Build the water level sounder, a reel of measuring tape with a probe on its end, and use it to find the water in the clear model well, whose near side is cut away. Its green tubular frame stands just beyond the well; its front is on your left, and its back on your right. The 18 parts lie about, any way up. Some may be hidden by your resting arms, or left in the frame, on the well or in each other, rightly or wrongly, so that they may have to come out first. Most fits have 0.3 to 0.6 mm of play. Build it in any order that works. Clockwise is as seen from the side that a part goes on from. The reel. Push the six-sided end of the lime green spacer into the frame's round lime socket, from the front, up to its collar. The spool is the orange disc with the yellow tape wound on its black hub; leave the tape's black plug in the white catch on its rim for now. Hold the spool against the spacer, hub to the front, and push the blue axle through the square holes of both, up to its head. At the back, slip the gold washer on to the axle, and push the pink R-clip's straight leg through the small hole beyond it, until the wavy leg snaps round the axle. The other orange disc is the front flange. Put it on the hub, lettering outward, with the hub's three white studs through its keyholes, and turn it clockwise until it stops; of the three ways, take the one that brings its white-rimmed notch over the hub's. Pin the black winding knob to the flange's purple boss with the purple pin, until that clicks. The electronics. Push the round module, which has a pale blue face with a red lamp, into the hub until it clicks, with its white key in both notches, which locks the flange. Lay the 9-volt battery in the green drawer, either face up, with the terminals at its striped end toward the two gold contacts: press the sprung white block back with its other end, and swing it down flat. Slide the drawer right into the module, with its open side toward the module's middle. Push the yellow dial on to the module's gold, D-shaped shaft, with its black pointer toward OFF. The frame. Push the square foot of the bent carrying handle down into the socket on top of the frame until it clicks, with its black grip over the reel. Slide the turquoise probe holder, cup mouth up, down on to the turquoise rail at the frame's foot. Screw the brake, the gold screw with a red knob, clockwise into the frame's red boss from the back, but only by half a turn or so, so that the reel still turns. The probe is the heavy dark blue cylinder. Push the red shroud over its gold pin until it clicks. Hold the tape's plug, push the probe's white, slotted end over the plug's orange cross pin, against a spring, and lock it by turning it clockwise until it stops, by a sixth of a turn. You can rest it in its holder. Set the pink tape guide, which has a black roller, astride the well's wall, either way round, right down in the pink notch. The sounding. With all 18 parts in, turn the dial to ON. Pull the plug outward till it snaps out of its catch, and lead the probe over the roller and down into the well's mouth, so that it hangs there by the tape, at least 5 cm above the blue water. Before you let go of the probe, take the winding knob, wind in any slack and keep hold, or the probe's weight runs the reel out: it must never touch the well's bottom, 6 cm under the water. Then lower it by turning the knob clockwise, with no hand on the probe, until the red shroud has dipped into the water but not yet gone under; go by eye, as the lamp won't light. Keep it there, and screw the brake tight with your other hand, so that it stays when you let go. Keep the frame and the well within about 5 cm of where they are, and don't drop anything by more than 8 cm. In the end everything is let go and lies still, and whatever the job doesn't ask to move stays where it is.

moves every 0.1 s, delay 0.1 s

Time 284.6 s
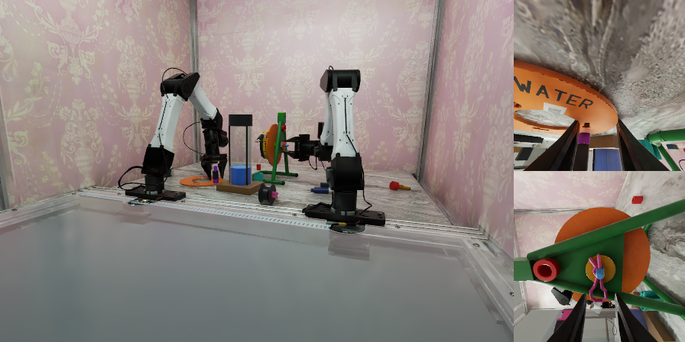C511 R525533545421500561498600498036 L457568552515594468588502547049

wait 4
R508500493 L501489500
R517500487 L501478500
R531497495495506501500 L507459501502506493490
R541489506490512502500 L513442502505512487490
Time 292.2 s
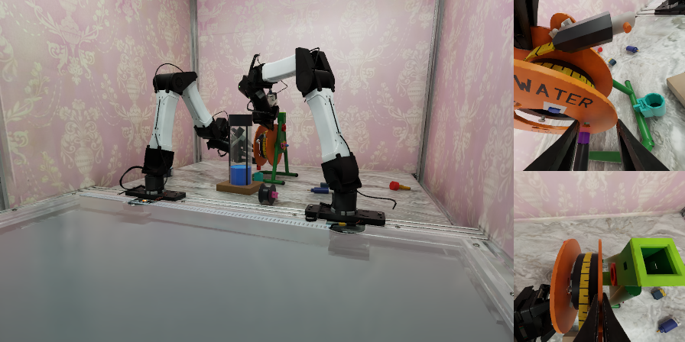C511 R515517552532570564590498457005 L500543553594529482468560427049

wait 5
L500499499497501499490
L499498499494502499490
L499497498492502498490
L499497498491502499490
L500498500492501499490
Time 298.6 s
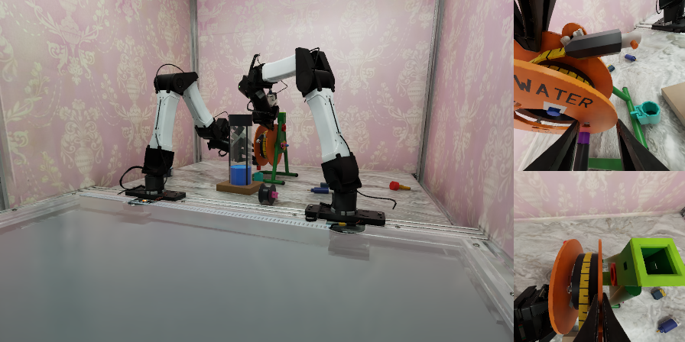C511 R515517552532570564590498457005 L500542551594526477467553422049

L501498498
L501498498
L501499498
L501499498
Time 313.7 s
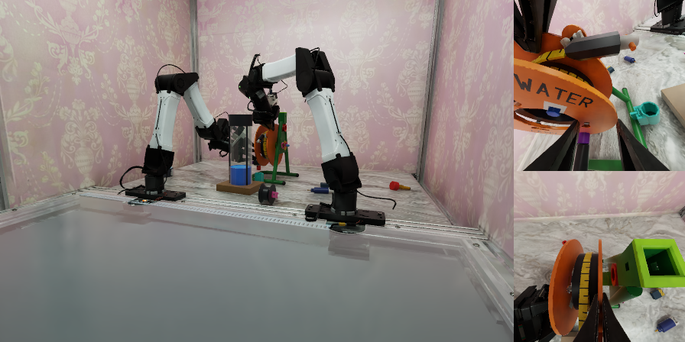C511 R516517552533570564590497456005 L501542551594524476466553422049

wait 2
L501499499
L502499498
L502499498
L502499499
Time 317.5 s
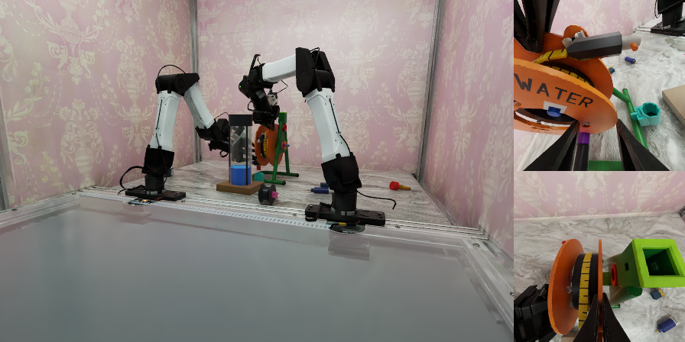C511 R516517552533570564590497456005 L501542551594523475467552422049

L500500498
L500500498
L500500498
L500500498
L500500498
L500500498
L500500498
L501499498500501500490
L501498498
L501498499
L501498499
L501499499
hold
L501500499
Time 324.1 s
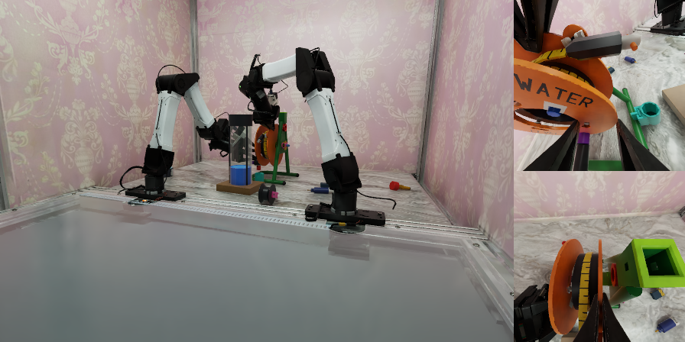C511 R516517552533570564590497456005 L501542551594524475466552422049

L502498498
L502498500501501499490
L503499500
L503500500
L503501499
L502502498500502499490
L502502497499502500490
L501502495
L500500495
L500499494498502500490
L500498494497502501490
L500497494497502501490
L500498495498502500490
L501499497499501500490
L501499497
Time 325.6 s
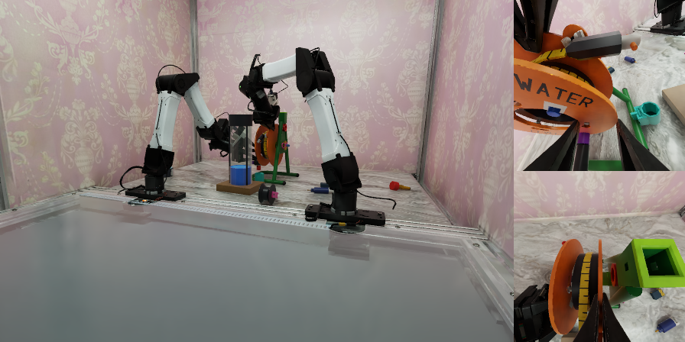C511 R516517552533570564590497456005 L501542551594524475466552422049

L501499496
L501499496
L501499496
L501499496
L501499497
L501499496
L501499497
L501499497
L501499497
L501499497
L501499497
L501499497
L501500499
L501500501500500500490
L499501503
L497501504500499501490
L496501504
L495501503500500500490
L495501504
L494501504
L494501504
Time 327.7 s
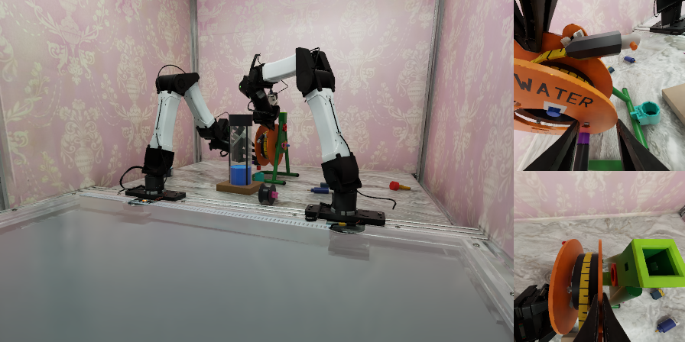C511 R516517552533570564590497456005 L501542551594524475465553422049

L495501504
L495501503
L495501503
L495501503
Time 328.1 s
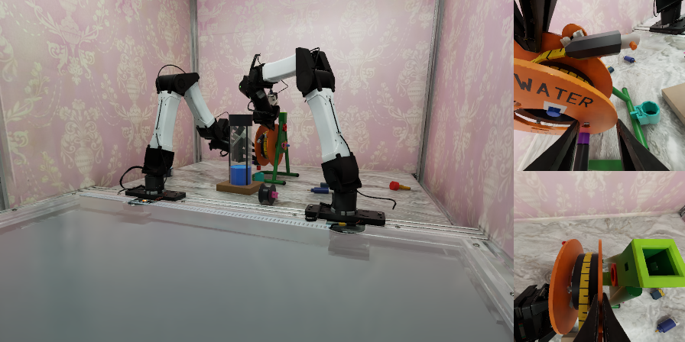C511 R516517552533570564590497456005 L501542551594525475465553423049

L495501503
L496501504
L496501504
L498500504
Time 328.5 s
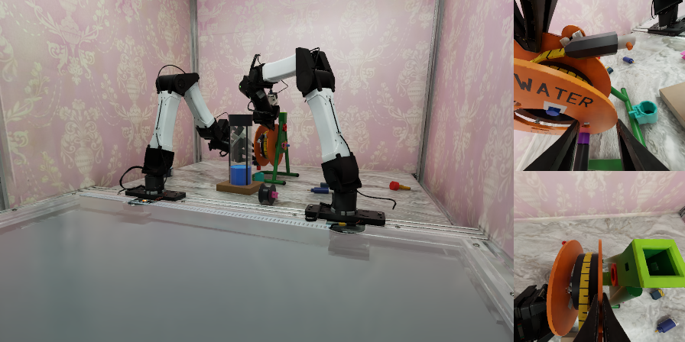C511 R516517552533570564590497456005 L501542551593524473464551422049

L499497505
L500495505503499499490
L501496505503499499490
L501496505503499499490
L500496506504498499490
L500496508504497499490
L500496507504497499490
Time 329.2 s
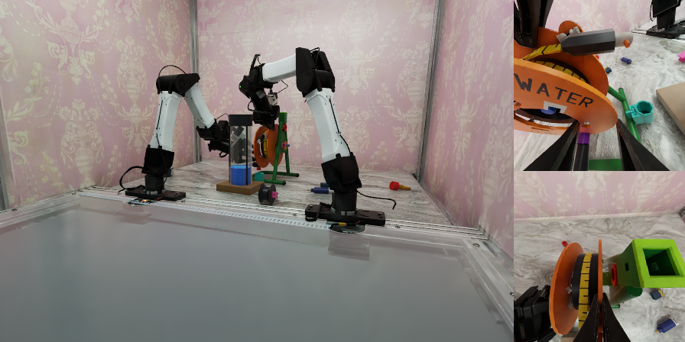C511 R516517552533570564590497456005 L500543551593524473464550421049

L500497505503497500490
L500498503
L500499503
L500499502
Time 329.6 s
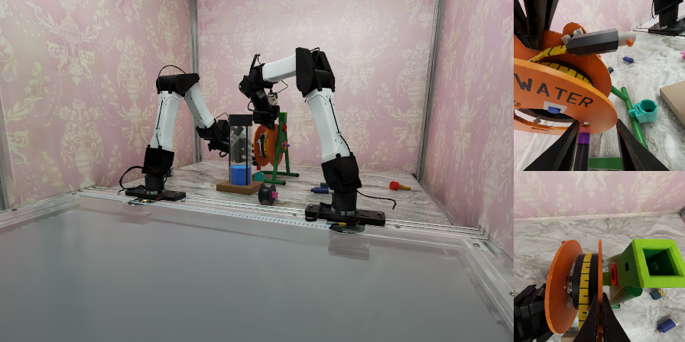C511 R516517552533570564590497456005 L500542552594523474465552422049

L500499503
L500499502
hold
hold
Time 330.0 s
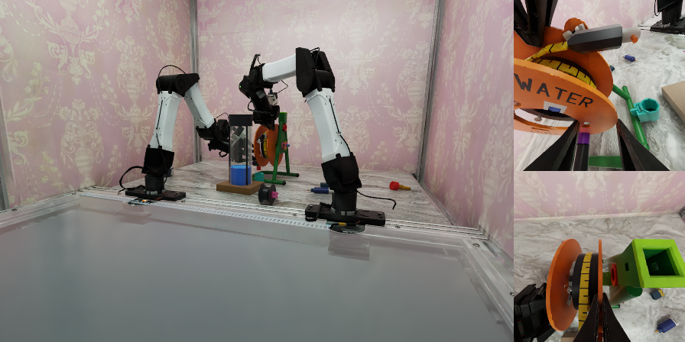C511 R516517552533570564590497456005 L500542553594524475466552422049

hold
hold
hold
hold
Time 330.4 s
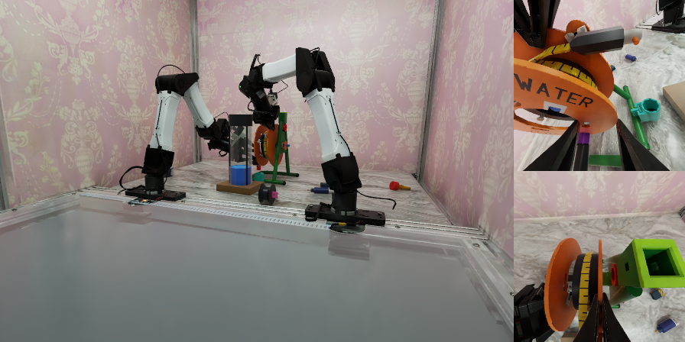C511 R516517552533570564590497456005 L500542553594525476466553422049

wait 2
L501499496499502500490
L502498494
L502498493
L501498495
L501499496
L501500496
L501501496
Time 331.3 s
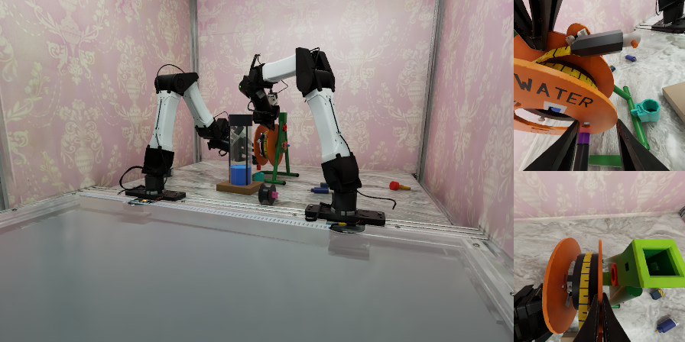C511 R516517552533570564590497456005 L500541552594525476467553422049

L501501496
L501501496
L501501496
L500501497
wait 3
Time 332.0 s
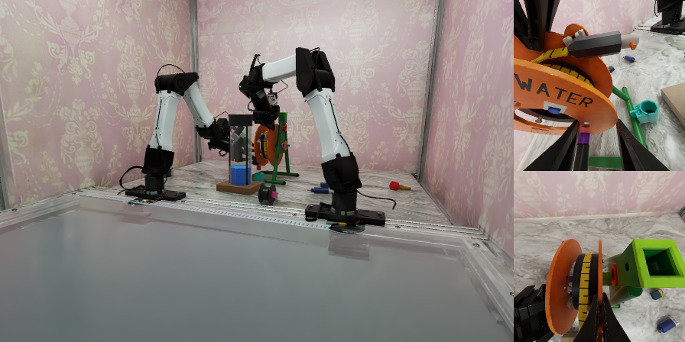C511 R516517552533570564590497456005 L500542552594525476466552422049

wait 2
L502500499
L504501499
L504500498500501499490
L505500498
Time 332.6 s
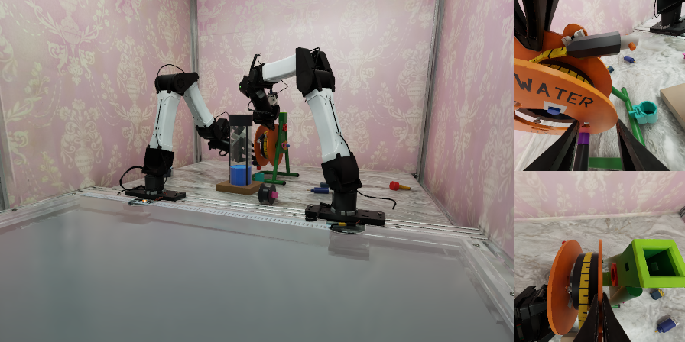C511 R516517552533570564590497456005 L501542551594525475465551421049

L503500500
L503500500
L503500500
L503500500
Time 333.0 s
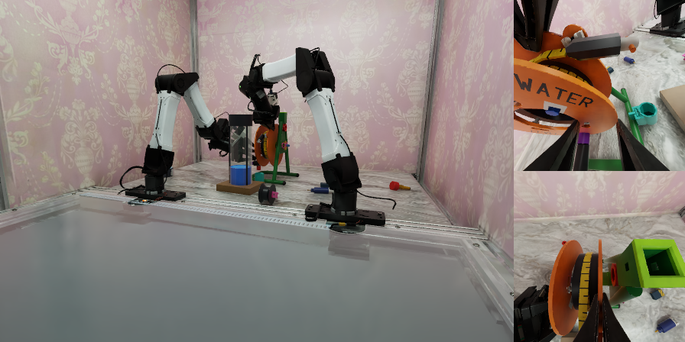C511 R516517552533570564590497456005 L501542551594525475466550421049

L503500500
L503500500
L503500500
L503500500
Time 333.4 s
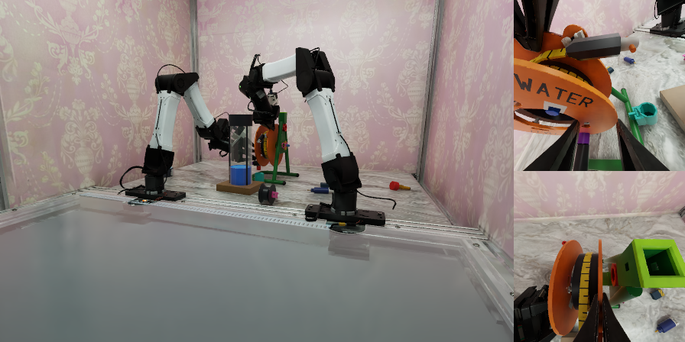C511 R516517552533570564590497456005 L501542551594524475466551421049

L503500500
L502501499
hold
hold
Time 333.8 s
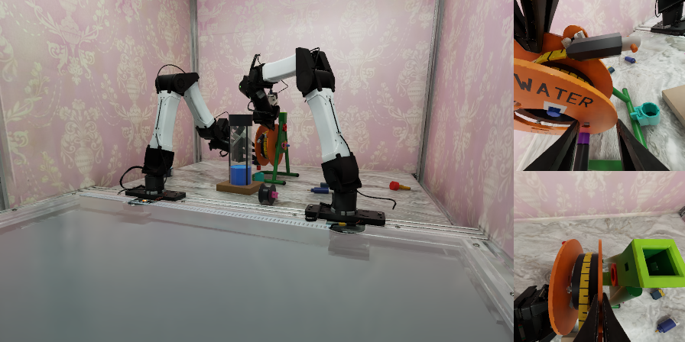C511 R516517552533570564590497456005 L501541551594524476466552422049

hold
hold
L500499500
L500498500499501500490
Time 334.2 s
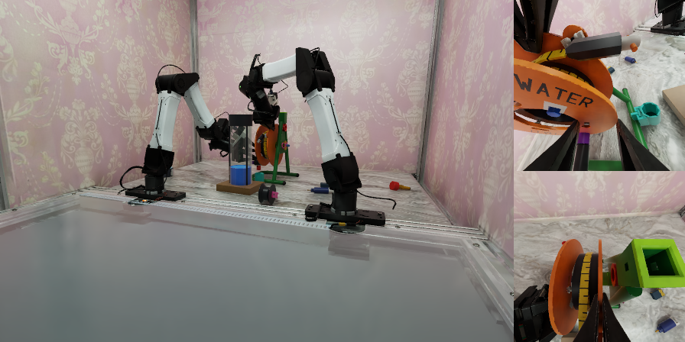C511 R516517552533570564590497456005 L501542551594524475466552422049

hold
hold
L500498501
L500499501498501501490
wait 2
L500499500
L499500499
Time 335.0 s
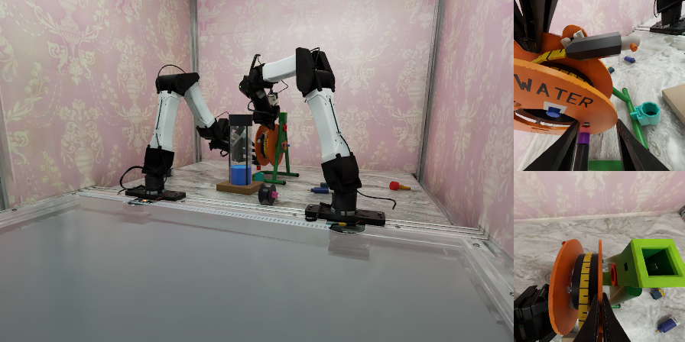C511 R516517552533570564590498456005 L502541551594524475465553422049

L499500499499501500490
L500500499
L500499499
L500499499500500499490
hold
L500499500
hold
L500499501
L500500501
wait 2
L500500500
L500500499499500500490
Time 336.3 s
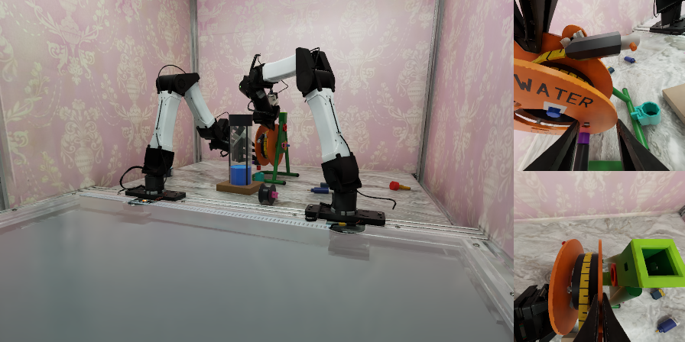C511 R516517552533570564590497456005 L502542551594524475465553423049

hold
L499499499498500501490
L499498498
L499498498
L499497498
L499498499
L499499500499500500490
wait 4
L501499499
L502498498499501501490
L502498498
L502498499
L502498499
L502498499
L502499498
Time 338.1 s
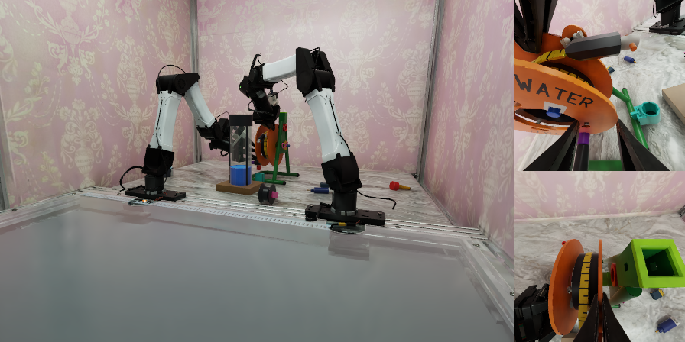C511 R516517552533570564590497456005 L502541551594524474465553423049

L502500498
L502500497
L502500497
L502500496
L502500496
L502500496
L502500496500500500490
L502499497
L502499498501500500490
L502499499
L503499500
L503500500
L503501500
L503501500
L503502499500500500490
L503502498
L502501497499501501490
L502500496
L501499495
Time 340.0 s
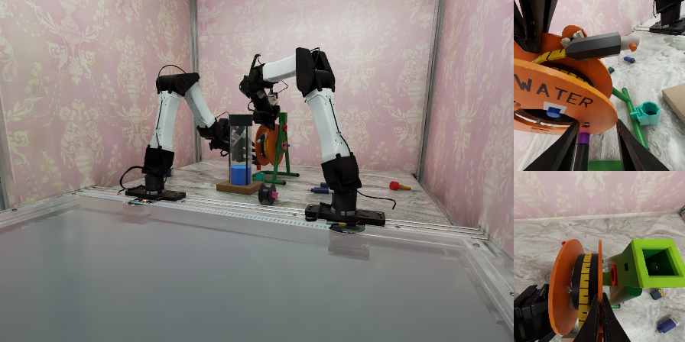C511 R516517552533570564590497456005 L502541551594524474465553423049

L501498496
L501497496498501501490
L501498497
L502499498500500501490
L502499498
L502499498
L502499498
L502499498
L502499498
L502499498
L502499498
L502499498
L502499498
L502499498
L502499498
L502499498
L502499498
L502499498
L502498497499501501490
L503498498
L503498499
L503498499
L503499499
L503500498
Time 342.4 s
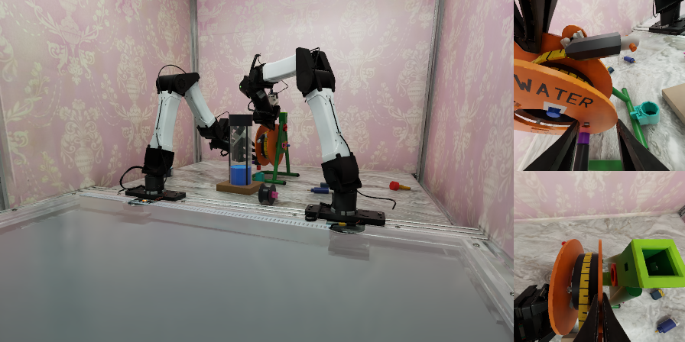C511 R516517552533570563590497456005 L502541552593525474465553423049

L503501498
L503501497
L502502496
L502501496
L502500496500500500490
L502500496
L502499496
L502498496501500499490
L503498497
L503499498
L503499499
L504500500
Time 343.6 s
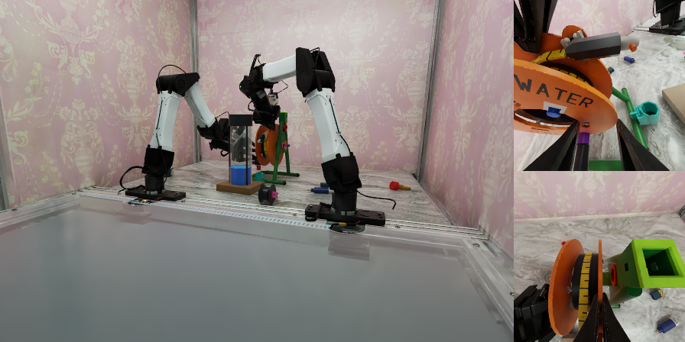C511 R516517552533570563590497456005 L502541551593525474465553423049

L504501500
L504502500
L503503499500500500490
L503503498
L502503496499501500490
L501501495
L501500494498501501490
L501499494
L500498495
L501499496499501500490
L502500497
L502500497
L502500497
L502499497
L502499497
L502500497
L502500497
L502500497
L502500497
L502499497
L502499497
L502500497
L502500497
L502499497
L502500499500500500490
L501500501
L499501503
L497501504500499501490
L496501504
L495500504500500500490
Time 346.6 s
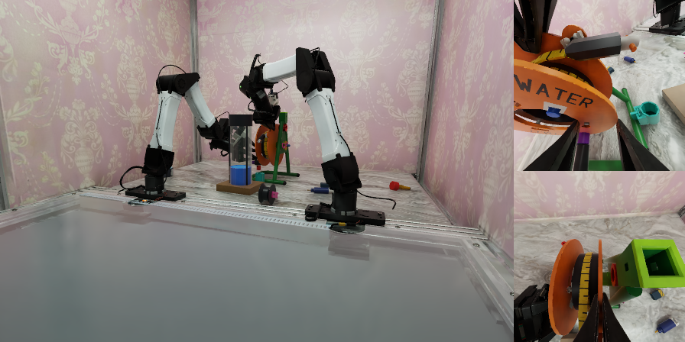C511 R516517552534570563590497456005 L502541551593525474465552423049

L495501504
L495501504
L495501504
L495501504
